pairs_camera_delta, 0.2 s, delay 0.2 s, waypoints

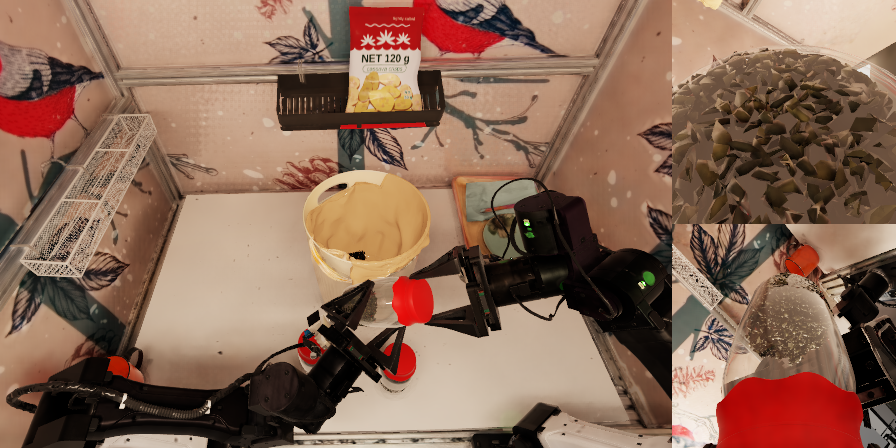R 129 106 539, -89 26 38, 32 94 9, 64. L 72 129 569, 64 -72 27, -54 -67 -51, 94. Camera 876, -2 -64 -77

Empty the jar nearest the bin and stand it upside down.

R: position x=-1 y=+0 z=+1 rotation rx=+0.1 ry=-0.1 rz=+0.1 grip=-10 | L: position x=+6 y=-7 z=+4 rotation rx=-0.2 ry=+0.2 rz=-0.2 grip=-6
